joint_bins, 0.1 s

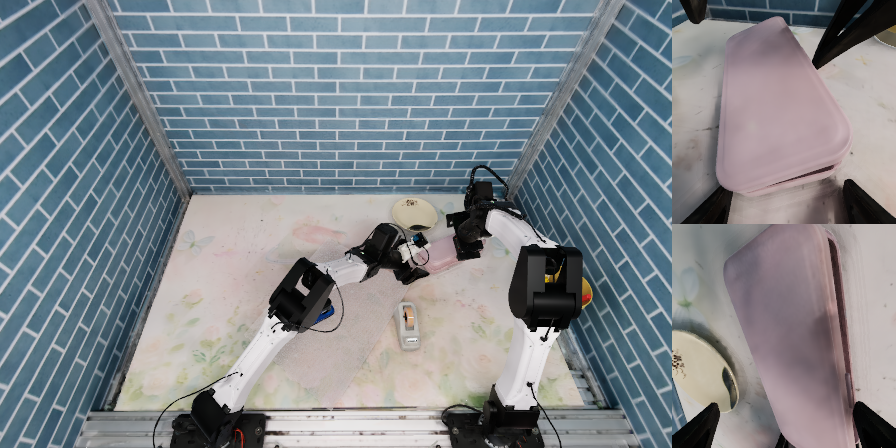R joints -2 118 93 -43 -4 78, 480 -310 73, 37 5 -93, -91 -16 -37, 93. L joints -42 155 117 6 32 17, 442 -211 13, 19 -88 -44, -98 -22 2, 80. Camera -131 50 887, 64 0 -77, 0 -100 0

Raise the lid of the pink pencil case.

128 128 128 128 128 128 255 128 128 128 128 130 128 211
